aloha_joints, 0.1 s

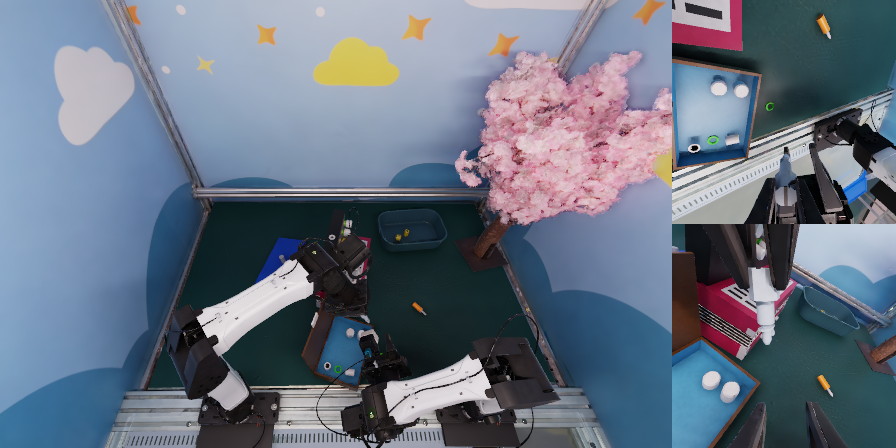R joints 99 98 57 -76 70 91, 125 -60 150, 95 -2 -30, 12 -89 45, 30. L joints -51 90 87 -66 21 -52, 172 -7 212, -7 -47 -88, -4 -88 47, 15. Camera -131 65 903, 65 -1 -76, -1 -100 1
[-0.886, 1.579, 1.511, -1.153, 0.361, -0.903, 0.16, 1.728, 1.717, 0.996, -1.330, 1.228, 1.596, 0.31]

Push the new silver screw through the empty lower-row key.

[-0.807, 1.465, 1.427, -1.148, 0.421, -0.917, 0.10, 1.684, 1.514, 0.879, -0.984, 1.085, 1.065, 0.32]
